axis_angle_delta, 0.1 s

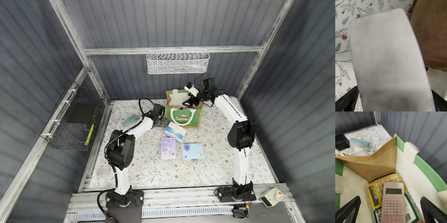R 540 -81 229, 41 71 -57, 87 -50 -1, 90. L 451 127 96, 53 -4 -85, -14 -99 -4, 90. Camera -101 66 903, 62 -1 -78, -4 -100 -1

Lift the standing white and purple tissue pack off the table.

right position: 0.2 0.0 -0.2; rotation: -0.29 0.82 -0.48 0.3; gripper: 9.0
left position: 1.2 -0.7 1.2; rotation: -0.63 -0.72 -0.29 3.3; gripper: 9.0
